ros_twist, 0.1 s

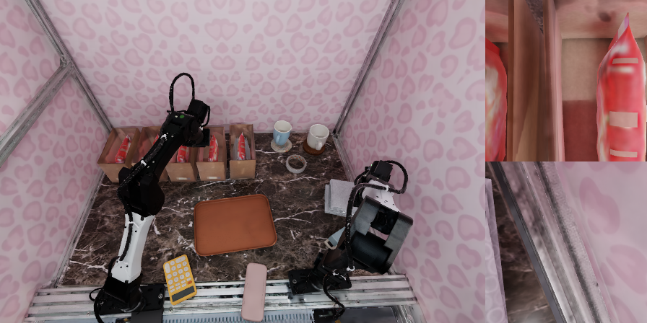R 231 -543 92, 20 -43 -88, -39 -86 33, 0. L 525 81 166, 47 -4 -88, -9 -100 0, 20. Camera -137 -26 881, 61 -7 -79, -10 -100 1

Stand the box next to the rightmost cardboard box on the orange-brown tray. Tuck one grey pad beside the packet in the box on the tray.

right_twist: {linear: {x: 0.000, y: 0.014, z: -0.008}, angular: {x: 0.03, y: 0.04, z: 0.04}}
right_gripper: {position: 0.000}
left_twist: {linear: {x: 0.000, y: 0.001, z: 0.010}, angular: {x: 0.00, y: 0.00, z: 0.00}}
left_gripper: {position: 0.020}
